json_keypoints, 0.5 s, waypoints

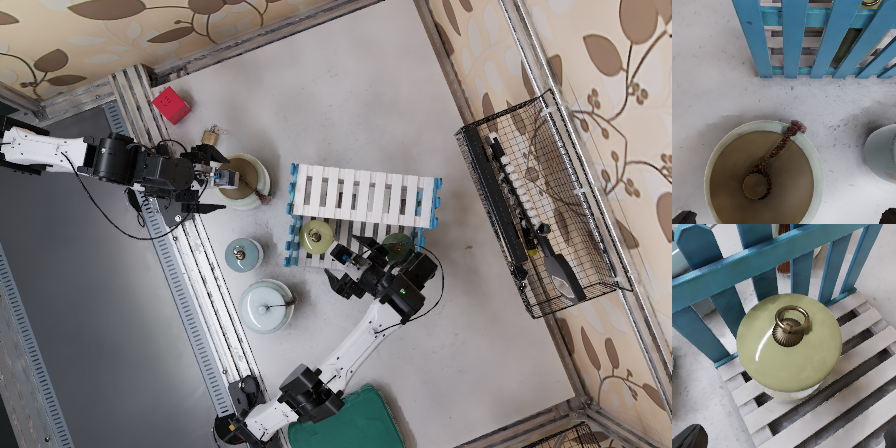R 337 -13 141, -39 65 -65, 86 51 -1, 90. L 153 224 200, 55 -27 -79, -45 -89 -1, 90. Camera 326 3 1296, 2 5 -100, 93 -36 0
{"right": {"points": [384.3, -91.8, 218.2, 290.1, -41.2, 140.9, 384.5, 14.6, 140.2]}, "left": {"points": [87.1, 255.7, 295.1, 128.3, 174.6, 199.5, 177.1, 272.6, 200.3]}}

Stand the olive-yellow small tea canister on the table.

{"right": {"points": [378.3, -82.6, 211.0, 282.4, -33.9, 134.3, 376.5, 23.9, 132.9]}, "left": {"points": [81.5, 276.2, 312.1, 126.0, 191.9, 220.6, 176.1, 290.3, 221.0]}}
